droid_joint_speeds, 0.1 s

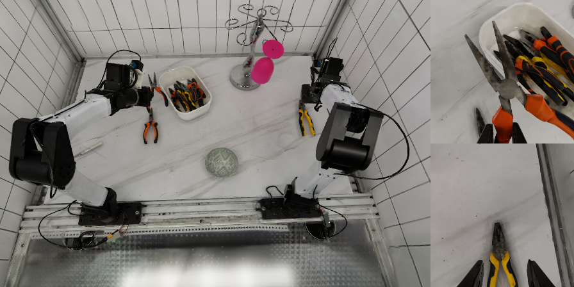R joints -17 93 61 -21 0 -11, 402 -428 119, 58 -18 -79, -14 -98 12, 39. L joints -12 89 56 -14 9 -4, 404 187 139, 63 -31 -71, -28 -95 16, 15. Camera -183 -34 845, 47 -2 -88, -4 -100 1

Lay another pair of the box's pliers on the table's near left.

[0.00, 0.00, 0.00, 0.00, 0.00, 0.00, 0.58, 0.10, -0.26, -0.29, 0.18, -0.02, -0.11, 1.00]
